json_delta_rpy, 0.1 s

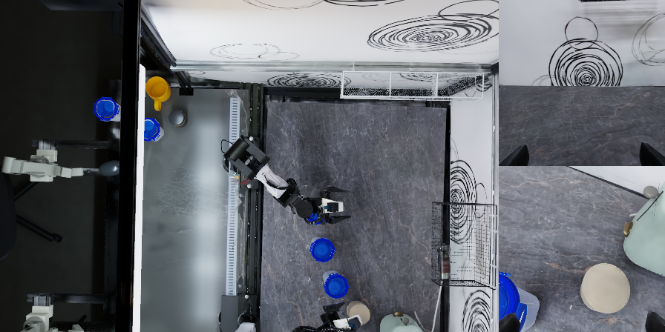R 357 -236 189, 71 29 -64, 43 -90 7, 95. L 344 162 203, 99 5 -10, 5 -100 -2, 87. Camera 23 256 2016, -1 2 -100, 100 2 -1

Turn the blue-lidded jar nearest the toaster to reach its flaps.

{"right": {"position": {"x": -2.7, "y": 4.6, "z": 0.3}, "rotation": {"roll": -0.8, "pitch": 0.9, "yaw": 1.5}}, "left": {"position": {"x": -4.3, "y": -8.1, "z": -0.1}, "rotation": {"roll": 0.1, "pitch": -0.3, "yaw": -0.2}, "grip": 0.86}}
